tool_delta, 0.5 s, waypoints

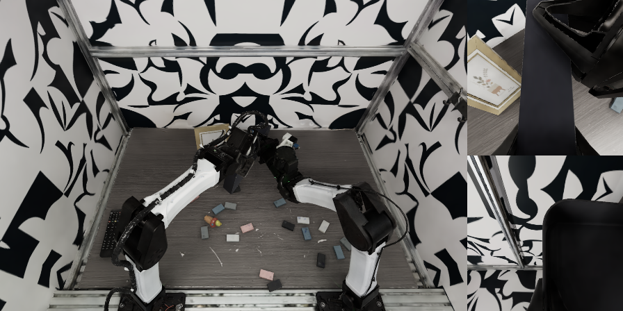R 96 669 618, -38 0 92, 2 100 1, 2. L 32 691 523, 22 75 63, 86 16 -49, 41. Camera 900, 1 79 62, 100 -1 0

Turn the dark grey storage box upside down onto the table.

R501511500504500506498 L500503502504498505459
